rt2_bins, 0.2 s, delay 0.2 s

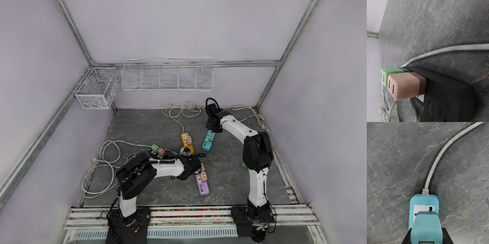R 478 -168 102, 45 -13 -89, -35 -93 -4, 26. L 282 117 64, 71 44 -56, -27 -56 -79, 0. Camera -109 41 884, 63 -1 -77, -2 -100 0

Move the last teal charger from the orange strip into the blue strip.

0 129 128 129 129 127 128 255 127 129 124 126 126 130 255
